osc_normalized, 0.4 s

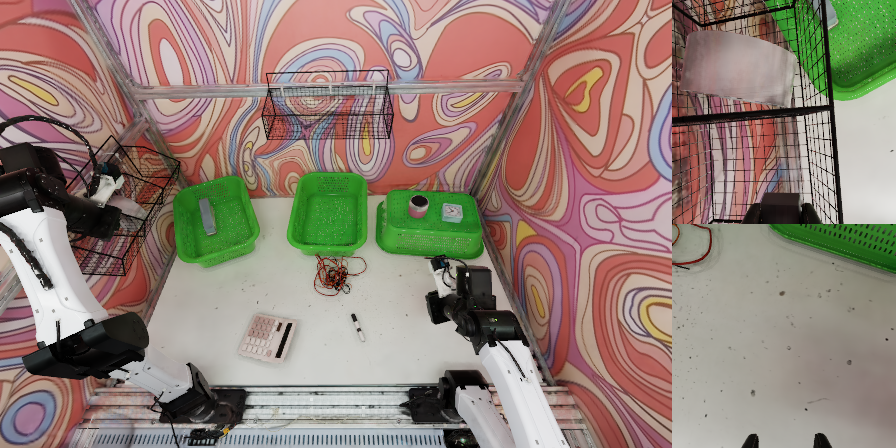R 220 -281 148, 62 15 -77, 25 -97 1, 27. L 292 465 378, 49 23 -84, -9 -95 -31, 19. Camera -122 -52 853, 65 3 -76, 0 -100 -3

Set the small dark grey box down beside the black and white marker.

[0.000, 0.000, 0.000, 0.000, 0.000, 0.000, 0.43, -0.001, 0.002, 0.004, -0.007, 0.004, -0.001, 0.69]
